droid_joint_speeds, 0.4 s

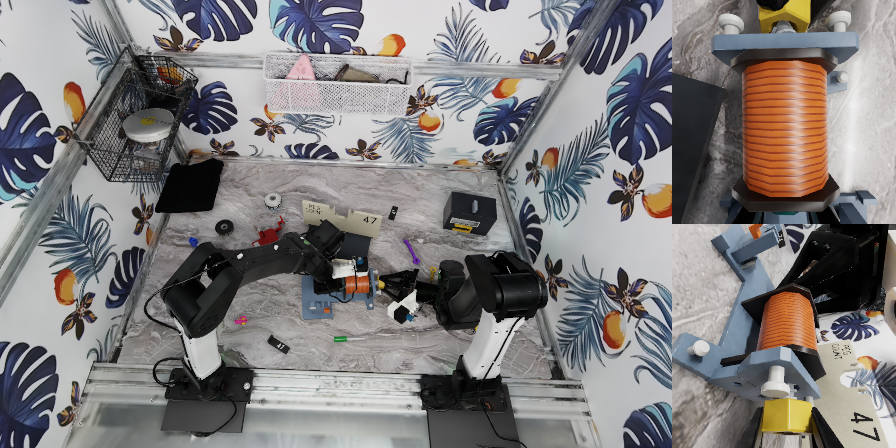R joints 7 109 16 64 -61 -95, 267 -122 52, 31 92 -23, 41 9 91, 30. L joints -43 104 65 -31 17 39, 258 4 54, 5 -43 -90, -99 -10 0, 26. Camera -144 17 936, 56 0 -83, 3 -100 2

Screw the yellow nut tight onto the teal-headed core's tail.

[0.00, 0.00, 0.00, 0.00, 0.00, 0.01, 0.83, 0.00, 0.00, 0.00, 0.00, 0.00, 0.00, 0.87]
